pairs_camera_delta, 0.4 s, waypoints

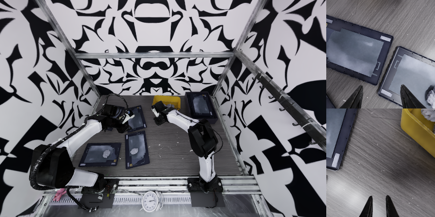R -31 94 854, -24 27 93, 81 -47 35, 20. L -246 122 779, 39 26 88, 62 64 -46, 57. Camera 801, 1 -62 -78

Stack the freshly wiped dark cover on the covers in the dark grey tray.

R: position x=-66 y=-25 z=+33 rotation rx=+4.4 ry=+4.4 rz=+10.1 grip=+1 | L: position x=-44 y=+64 z=-42 rotation rx=-6.2 ry=+1.4 rz=+9.4 grip=-1
